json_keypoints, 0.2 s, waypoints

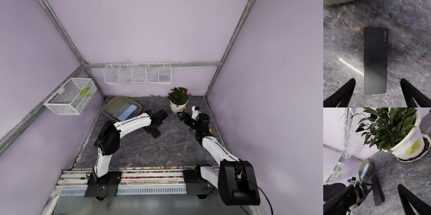R 361 -216 191, 79 55 -27, 14 -59 -80, 89. L 332 8 80, 32 14 -94, 61 -79 9, 88. Camera -54 -63 794, 63 -1 -77, -2 -100 0
{"right": {"points": [266.2, -282.2, 223.3, 353.5, -184.0, 234.2, 368.5, -248.4, 147.3]}, "left": {"points": [293.3, -9.2, 192.5, 365.3, -35.0, 85.3, 299.2, 50.2, 75.1]}}

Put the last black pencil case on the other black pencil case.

{"right": {"points": [266.6, -282.9, 222.7, 353.6, -184.4, 233.8, 368.5, -248.4, 146.4]}, "left": {"points": [290.0, -8.7, 159.9, 362.0, -36.9, 53.2, 296.4, 49.2, 41.7]}}
